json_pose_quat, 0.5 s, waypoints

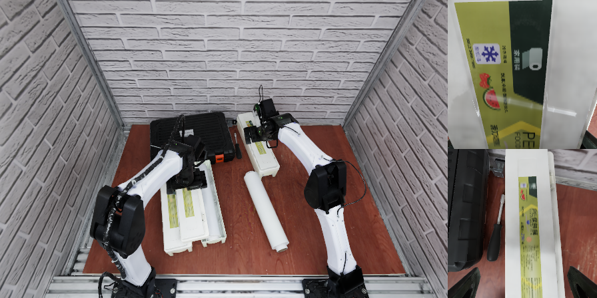R 557 -89 138, 53 14 -84, 23 -97 -2, 97. L 309 185 118, 8 1 -100, 21 -98 0, 88. Camera -111 63 885, 62 -1 -78, 0 -100 1
{"right": {"position": [0.557, -0.089, 0.138], "rotation": [0.042, -0.952, -0.109, -0.284], "gripper": 0.097}, "left": {"position": [0.309, 0.185, 0.118], "rotation": [0.003, -0.994, -0.106, -0.039], "gripper": 0.088}}

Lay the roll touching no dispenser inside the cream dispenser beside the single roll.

{"right": {"position": [0.587, -0.097, 0.132], "rotation": [0.039, -0.943, -0.116, -0.311]}, "left": {"rotation": [0.007, -0.993, -0.106, -0.044], "gripper": 0.076}}
